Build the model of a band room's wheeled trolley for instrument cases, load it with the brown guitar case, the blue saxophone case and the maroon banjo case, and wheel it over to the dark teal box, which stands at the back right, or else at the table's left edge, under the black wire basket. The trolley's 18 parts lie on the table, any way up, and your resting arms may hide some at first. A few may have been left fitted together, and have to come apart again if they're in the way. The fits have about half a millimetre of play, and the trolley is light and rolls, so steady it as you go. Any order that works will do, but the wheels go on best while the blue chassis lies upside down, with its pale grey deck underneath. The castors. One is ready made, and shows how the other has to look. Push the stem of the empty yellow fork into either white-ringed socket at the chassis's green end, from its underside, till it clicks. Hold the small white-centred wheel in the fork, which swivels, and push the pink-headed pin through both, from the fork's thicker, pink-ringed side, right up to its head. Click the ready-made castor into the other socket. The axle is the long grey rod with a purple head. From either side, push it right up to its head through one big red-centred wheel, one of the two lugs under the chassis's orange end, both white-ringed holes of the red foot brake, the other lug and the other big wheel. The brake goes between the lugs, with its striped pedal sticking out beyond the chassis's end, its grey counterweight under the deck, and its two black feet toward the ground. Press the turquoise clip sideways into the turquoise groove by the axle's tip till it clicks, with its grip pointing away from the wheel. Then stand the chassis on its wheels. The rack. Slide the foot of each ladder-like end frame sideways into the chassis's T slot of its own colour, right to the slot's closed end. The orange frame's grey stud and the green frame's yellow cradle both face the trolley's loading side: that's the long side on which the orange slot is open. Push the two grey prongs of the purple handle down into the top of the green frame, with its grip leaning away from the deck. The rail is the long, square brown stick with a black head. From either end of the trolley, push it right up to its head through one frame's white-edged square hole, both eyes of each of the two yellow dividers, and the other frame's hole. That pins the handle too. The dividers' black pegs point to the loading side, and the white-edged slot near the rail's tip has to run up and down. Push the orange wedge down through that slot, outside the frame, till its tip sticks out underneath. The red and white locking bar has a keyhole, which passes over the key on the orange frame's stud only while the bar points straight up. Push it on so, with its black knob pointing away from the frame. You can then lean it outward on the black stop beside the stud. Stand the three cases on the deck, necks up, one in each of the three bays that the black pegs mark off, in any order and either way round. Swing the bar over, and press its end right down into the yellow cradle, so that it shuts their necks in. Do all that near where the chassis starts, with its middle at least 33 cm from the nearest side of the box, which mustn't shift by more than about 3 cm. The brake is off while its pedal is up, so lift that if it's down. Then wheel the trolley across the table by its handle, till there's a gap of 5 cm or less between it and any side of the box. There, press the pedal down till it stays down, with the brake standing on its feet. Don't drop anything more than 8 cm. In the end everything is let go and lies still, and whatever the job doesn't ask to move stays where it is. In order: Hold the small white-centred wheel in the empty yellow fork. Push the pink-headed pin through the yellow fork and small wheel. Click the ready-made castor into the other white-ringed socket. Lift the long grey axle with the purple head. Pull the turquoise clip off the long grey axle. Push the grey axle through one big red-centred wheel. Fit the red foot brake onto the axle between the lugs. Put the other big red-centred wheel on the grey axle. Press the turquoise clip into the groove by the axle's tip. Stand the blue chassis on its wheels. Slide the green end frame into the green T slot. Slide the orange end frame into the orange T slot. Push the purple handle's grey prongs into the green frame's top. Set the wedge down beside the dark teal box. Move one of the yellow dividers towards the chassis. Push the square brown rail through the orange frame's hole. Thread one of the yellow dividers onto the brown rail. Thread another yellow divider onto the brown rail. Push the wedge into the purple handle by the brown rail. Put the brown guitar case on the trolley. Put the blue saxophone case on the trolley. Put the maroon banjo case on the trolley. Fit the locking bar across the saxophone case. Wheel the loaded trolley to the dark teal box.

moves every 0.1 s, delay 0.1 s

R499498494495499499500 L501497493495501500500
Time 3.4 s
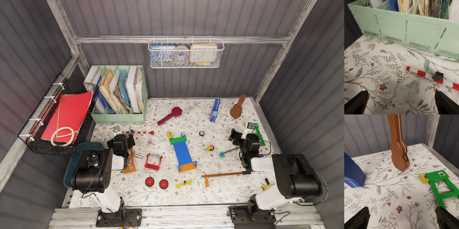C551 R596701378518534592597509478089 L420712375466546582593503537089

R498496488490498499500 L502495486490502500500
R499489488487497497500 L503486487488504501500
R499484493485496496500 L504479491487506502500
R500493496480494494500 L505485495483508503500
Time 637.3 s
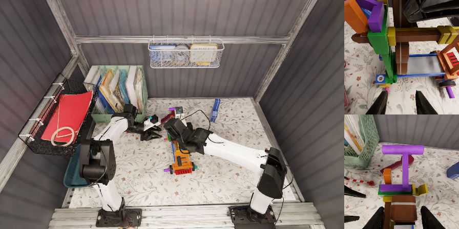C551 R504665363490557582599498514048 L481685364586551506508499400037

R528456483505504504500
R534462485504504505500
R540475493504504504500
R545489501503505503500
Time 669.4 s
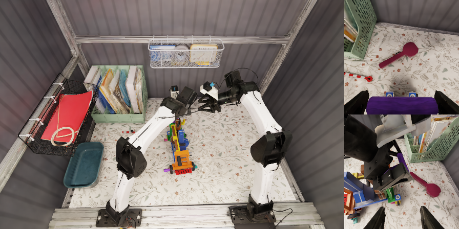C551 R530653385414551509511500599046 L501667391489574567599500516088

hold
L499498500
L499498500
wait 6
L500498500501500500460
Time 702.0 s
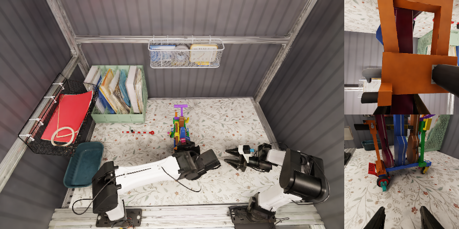C551 R564697338407515532533500595046 L509666341488544589401504485025

L502506500
L501506500
L501506500
L501506499
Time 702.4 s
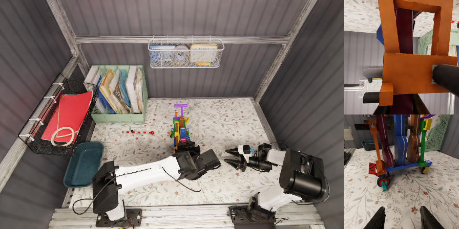C551 R564697338407515532533500595046 L509666342488544589401503485025

L500506499
L500505498
L500505498
L501505498
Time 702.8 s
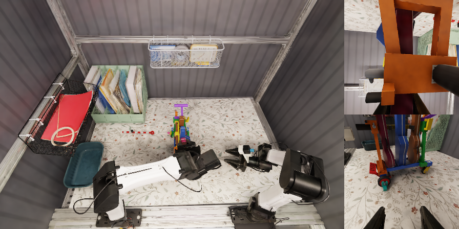C551 R564697338407515532533500595046 L509666342487543589401503484025

L501505498
L500504499
L500504499
L500504499
L500504499
L500504499
L500504499
L500504499
L500504499
L500504499
L500504499
L501503499
L501503500498502502490
L500502501498502501490
L499501502
L498503502
L497505501
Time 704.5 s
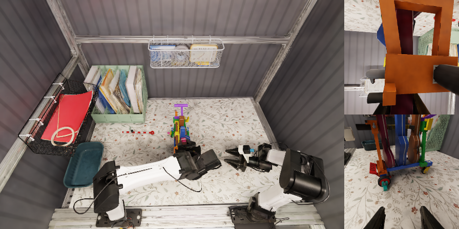C551 R564697338407515532533500595046 L509666342488543590401502486025

L497505501
L497505501
L497505501497500500490
L497505500497500500490
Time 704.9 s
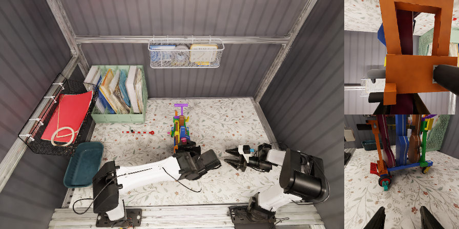C551 R564697338407515532533500595046 L509666342488542590401502486025

L497505500497500500490
L497505500497500500490
L497505501497500500490
L497505501497500500490
L497505501497500500490
L497505500497500500490
L497505500497500500490
L497505500497500500490
L497505501497500500490
L499502500498500500490
L501499500500500500490
L501499500500500499523
L501499500500500499524
L501499500500500500521
L499488502503499497500
L500484502504499495500
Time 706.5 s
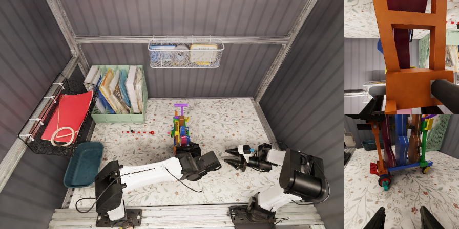C551 R564697338407515532533500595046 L510670341488545588401498487047

L500484502504499495500
L497483499503498497500
L494482495502498498500
L494476491502498498500
L494472488503498499500
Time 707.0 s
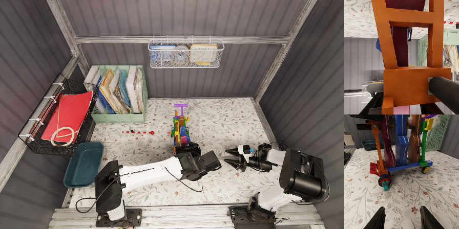C551 R564698338407515532533500595046 L509669341486546588401497486047

L496466483503498499500
L496463482503498500500
L489462484502498500500
L482466486501498502500
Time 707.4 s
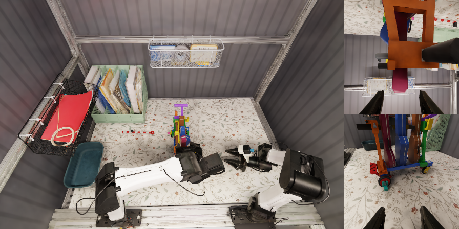C551 R564697338407515532533500595046 L510659335489547588401502487047

L469472490500497503500
L459472493499497502500
L462475495
L458478496498497498500
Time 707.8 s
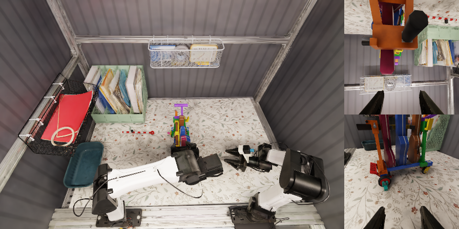C551 R564698338407515532533500595046 L502653332487549586401499486047

L454487497497496499500
L453494498495495500500
L454500499492494499500
L457505501490493498500
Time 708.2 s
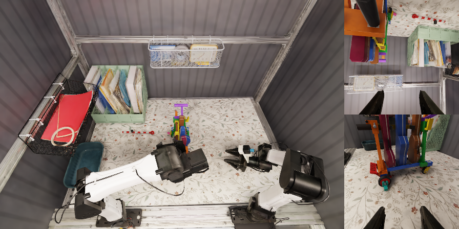C551 R564697338407515532533500595046 L490650332485553583402501481047

L467515507486490498485
L476523512484489498485
L486527517483488498491
L492529520482489497500
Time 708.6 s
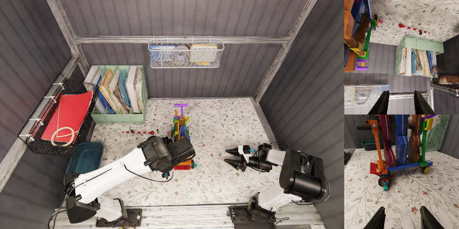C551 R564697338407515532533500595046 L478655335475566571406500466033

L495527520483489496500
L495524520485490494500
L496520518487491493500
L496519518488491493500
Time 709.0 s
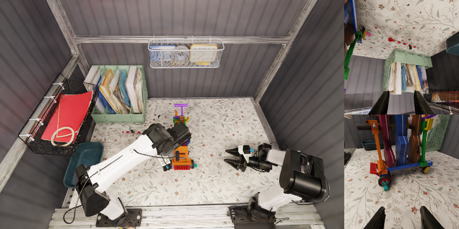C551 R564697338407515532533500595046 L475664341468577555411496454033

L497516518490492493500
L496515518491493493500
L496513516493494494500
L497511515494495494500
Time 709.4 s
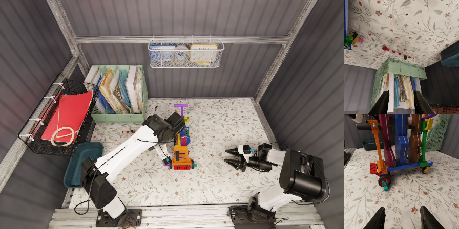C551 R564697338407515532533500595046 L471671347468586540418495444033

L498510515494495494500
L498510515494495494500
L497510515495495494500
L496510514495496494500
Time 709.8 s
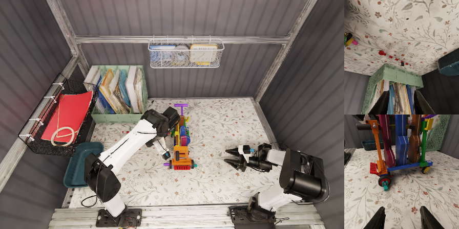C551 R564698338407515532533500595046 L469675350469590532422495438033

L496510514495496494500
L496510515495495493500
L496512516494495492500
L495514516494494491500
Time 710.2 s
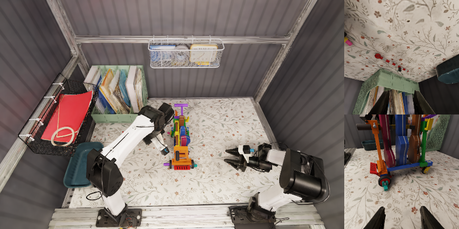C551 R564698339407515532533500595046 L466679354473593523427495432033

L492516519493492488500
L490518522492491486500
L486520525492489484500
L484522527492488483500
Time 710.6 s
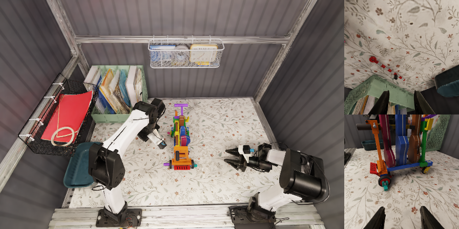C551 R564698339407515532533500595046 L462684358480597513435497424033

L485523527492487481500
L487523528493486480500
L494522529495485479500
L499522529495485479500
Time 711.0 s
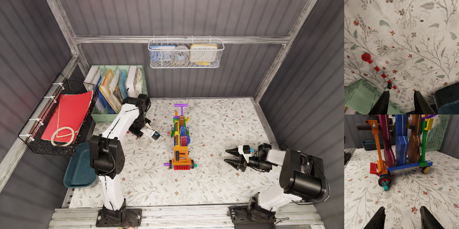C551 R564698339407515532533500595046 L454692366495600501449499414033

L505521529496485478500
L507521530496484478500
L506520529496483479500
L505519530496483479500
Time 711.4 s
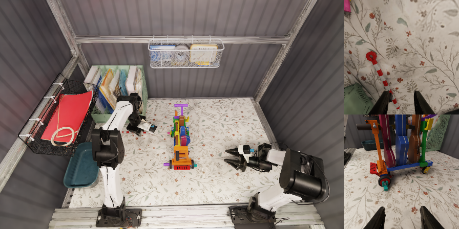C551 R564698339407515532533500595046 L452700375515599496465502407033

L503518528496484480500
L501517525496485481500
L503510517498489486500
L503508515498490487500
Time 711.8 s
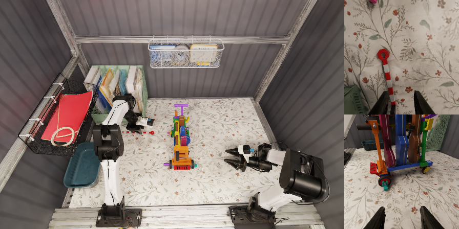C551 R564698339407515532533500595046 L451707382532595496481502402033

L503506515499491488500
L502508516499492488500
L498510513498493491500
L497508511498494493500
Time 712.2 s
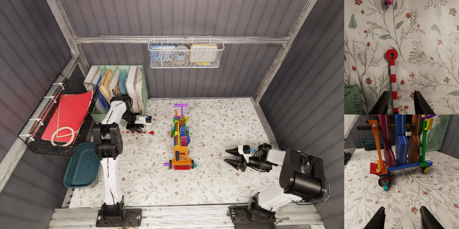C551 R564698339407515532533500595046 L451709386541591497489501401033

L499506510499495494500
L499505509499496494500
L498506508499496494500
L497507508499496495500
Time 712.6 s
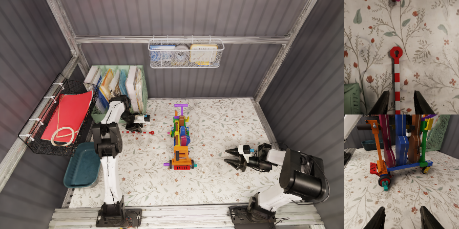C551 R564698339407515532533500595046 L449711388545589498494501400033

L498506506499497496500
L500504505500498497500
L501502505500499497500
L501501504
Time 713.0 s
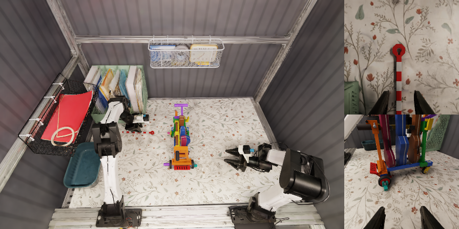C551 R564698339407515532533500595046 L449712389546589498496500400033

L501501504
L501502502
L501502500
hold
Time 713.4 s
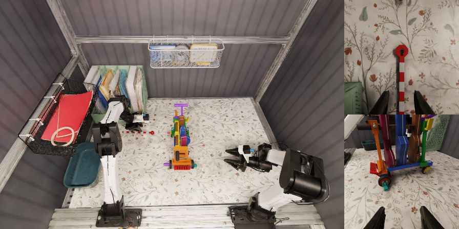C551 R564698339407515532533500595046 L449713390548588499497500400033

hold
hold
hold
L503505504502499500500
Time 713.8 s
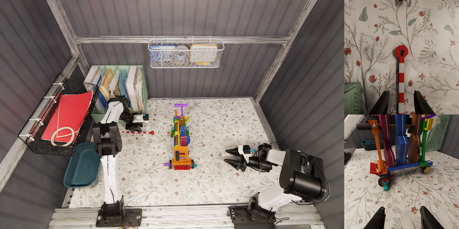C551 R564698339407515532533500595046 L449713390548588499497500400033

L506511509504499500500
L509516507504499500500
L511519503
L511518501
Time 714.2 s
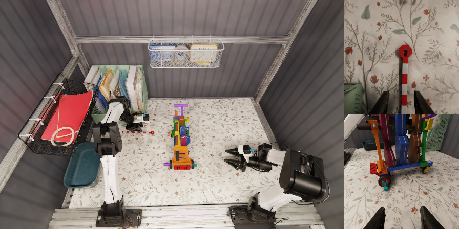C551 R564698339407515532533500595046 L449717390549587500499501400032

L510510502
L510506503503501500500
L508505501
L508506499501501500500
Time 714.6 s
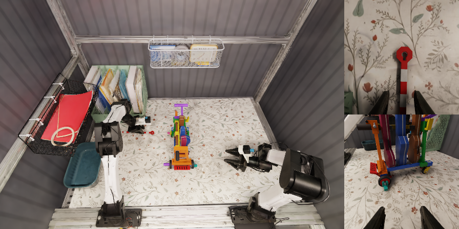C551 R564698339407515532533500595046 L451720391549587501499501400032

L509508497
L510507498500501500500
L509507498
L507504499
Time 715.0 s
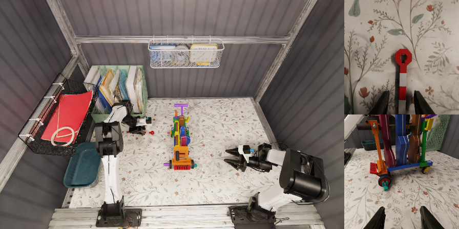C551 R564698339407515532533500595046 L453721390549587500499501400032

L505504498
L504504498
L504504498
L504504499
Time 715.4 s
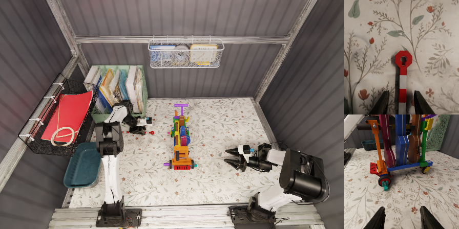C551 R564698339407515532533500595046 L453722390549587500499500400032

L504503499
L503501500
hold
L500498501
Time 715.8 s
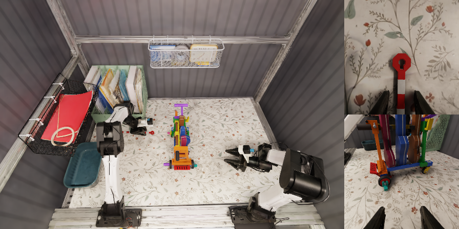C551 R564698339407515532533500595046 L454723389549587500498500400032

L499498500
L499498500
L499498500
L499498500
L499497500
L500498500
L500498500
L500498500
L500496500
L501495500
L501495500
L501495500
L501495500
L501495500
L501495500
L501496500
L501496500500501500468
L500496501500501500468
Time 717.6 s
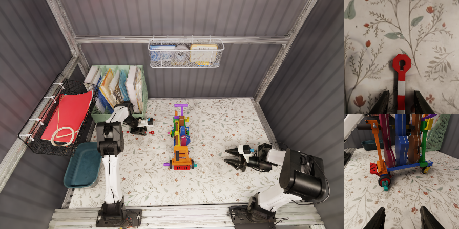C551 R564698339407515532533500595046 L454723389549587499498500400023

L500497501501500500488
L499497503501500500492
L499499503501500500492
L499499502501500500492
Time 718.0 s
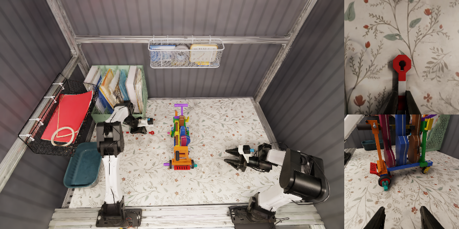C551 R564698339407515532533500595046 L454722389549587499498500400009

hold
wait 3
R506507499497502496500 L498492499499500501492
R513513499494505491500 L497484496497499502492
R522517498492509487500 L505472499500500505492
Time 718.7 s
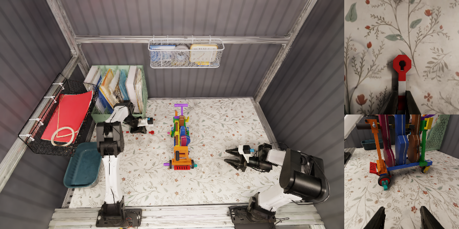C551 R565698339407517533534500594046 L454721389549587499498500400009

R528518496491513485500 L512466500502500508492
R520513494493510489500 L512474499502500507492
R517512493492509490500 L516472502504500507492
R517512494492509491500 L515473504506499507492
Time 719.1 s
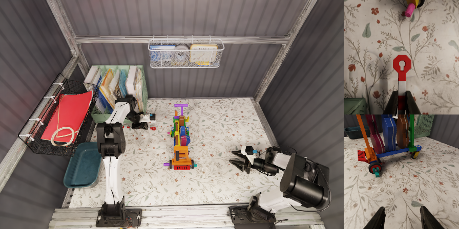C551 R573702339415530543545500589046 L459711391546589502496504400009

R519512494492511491500 L515473507507498508492
R520511494492512491500 L514467509509498507492
R519511494493511492500 L515461511511497506492
R520511495493511492500 L515459511512497506492
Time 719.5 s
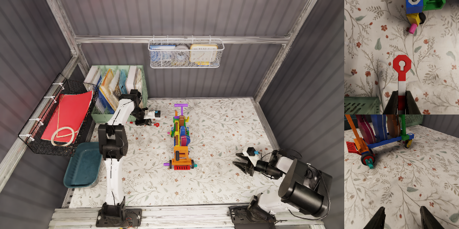C551 R579705337423540550555501584046 L465702392541591509495512401009

R516510496494509493500 L509470508509496505492
R514508496496509494500 L508469508510496504492
R515506496497509494500 L508468508510496503492
R517506496497510494500 L509462510512496503492
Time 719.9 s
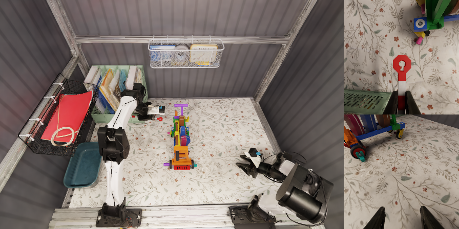C551 R584707336431547555563501578046 L470690394539590519495522403009

R514504497498508495500 L508466509511496502492
R507503497498505497500 L508464507511496501492
R503503498499502498500 L508462506512495501492
R501502499 L509458508513495501492
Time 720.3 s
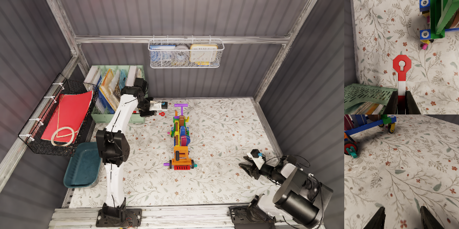C551 R588708335437550559568500573046 L473678395538588529497532405009

R501502499 L507464507512495501492
L508462507512495500492
L506462505512494499492
L508457506514494499492
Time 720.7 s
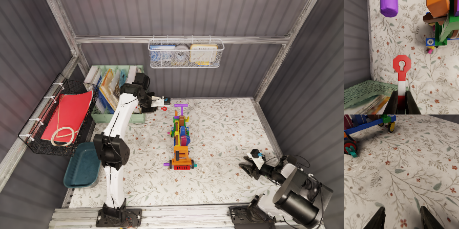C551 R588708335437551559569500573046 L477667394538584538499542409009

L506464506512495499492
L513462506513495499492
L518463506513495498492
L520467505512495499492
